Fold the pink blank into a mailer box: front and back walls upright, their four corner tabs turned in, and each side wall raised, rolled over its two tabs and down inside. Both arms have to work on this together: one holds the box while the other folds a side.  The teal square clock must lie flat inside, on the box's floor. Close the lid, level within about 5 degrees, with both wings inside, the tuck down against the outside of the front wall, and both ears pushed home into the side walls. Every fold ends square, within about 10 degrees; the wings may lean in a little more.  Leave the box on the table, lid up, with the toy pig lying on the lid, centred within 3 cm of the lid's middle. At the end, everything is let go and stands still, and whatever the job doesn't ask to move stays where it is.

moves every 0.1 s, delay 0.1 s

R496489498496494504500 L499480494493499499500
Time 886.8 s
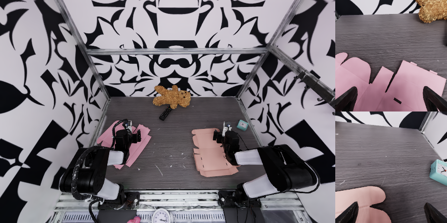C551 R597683357520545587598486484095 L445683362501548588600505497095

R492477496492488507500 L497460489487498498500
R487464497489483510500 L487450481482499497500
R483458499489480512500 L478456473477500496500
R477473495485479511500 L470491458469501496500
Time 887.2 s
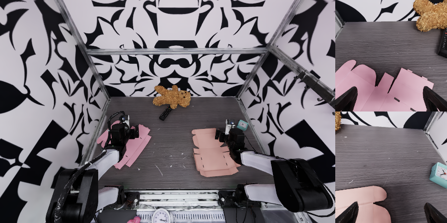C551 R597672358509549586600494494095 L441663362500552585600503499095

R474491488481479511500 L472513450465504495500
R474498486482481509500 L480514452469506495500
R467494487486483507500 L482502456474508495500
R460488489491485505500 L483491460478508495500
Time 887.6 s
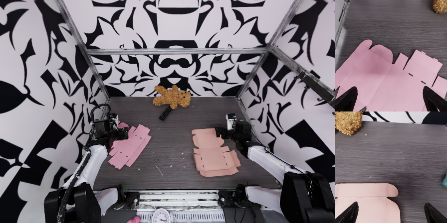C551 R592670356492562578600502508095 L431666351500574568600499500095

R459484492494488504500 L483489464481508495500
R454484493496489504500 L484491463480508495500
R455486495496491504500 L485495462479508494500
R455488495496493504500 L484493462479508494500
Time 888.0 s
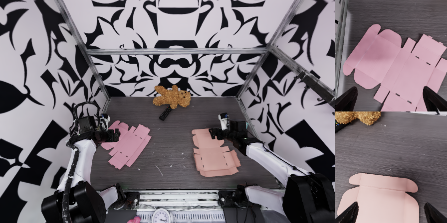C551 R579669353480569570597506522095 L422662342504584554600497498095

R456489497496494503500 L493494471485507495500
R457492498495495503500 L503497480491507495500
R458494498495495503500 L510500486495506496500
R458493498495496503500 L508498492497504496500
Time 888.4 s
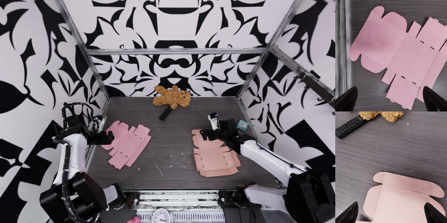C551 R564668351472572564594509531095 L417661336508591542600494495095

R457492498495496503500 L505497495499502497500
R457492498496496503500 L504496497
R457492498496495503500 L503496498
R457493498495495503500 L502496500
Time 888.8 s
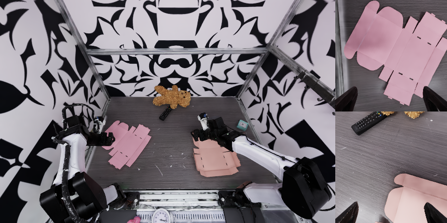C551 R550669350466575557591513538095 L418662334511591540599491493095

R456492498495495503500 L501497500
R455492498495495503500
R455492496495495503500
R456493496495495502500
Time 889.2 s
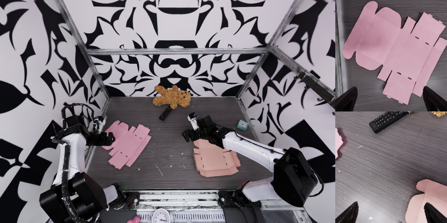C551 R536669349460577550588517545095 L419661334512591540599490492095

R456493496495495502500
R455494496494494502500
R455494495494494503500
R455495495494494503500
